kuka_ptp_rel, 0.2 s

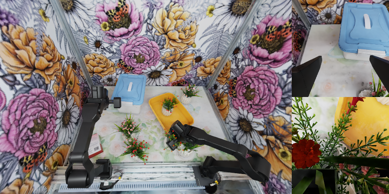R joints 47 69 39 -38 11 4, 199 -137 68, 39 15 -91, 63 -77 14, 9. L joints -1 70 75 -46 -1 -1, 350 302 277, 75 0 -66, 0 -100 0, 86. Camera -141 89 882, 65 -3 -76, -2 -100 2

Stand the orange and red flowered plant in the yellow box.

R: GRIP(0.0)
